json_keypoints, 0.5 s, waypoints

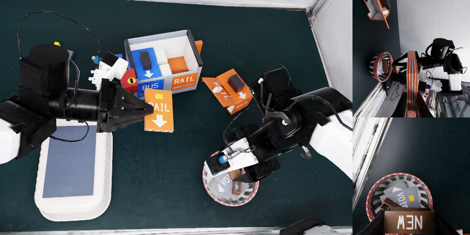R 174 -178 121, -8 37 -92, 93 36 7, 59. L 254 4 215, 0 -98 -21, -1 -21 98, 10. Camera 1 2 714, 43 -10 -90, -5 -99 9
{"right": {"points": [183.8, -222.7, 231.8, 137.5, -192.2, 118.4, 210.6, -163.6, 123.5]}, "left": {"points": [254.8, 121.0, 239.8, 254.1, 0.5, 229.6, 254.3, 6.6, 200.6]}}

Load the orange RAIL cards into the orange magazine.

{"right": {"points": [175.1, -233.1, 213.3, 138.6, -182.5, 109.0, 174.3, -170.3, 109.3]}, "left": {"points": [254.7, 121.0, 239.7, 254.0, 1.5, 224.7, 254.2, 5.7, 205.1]}}
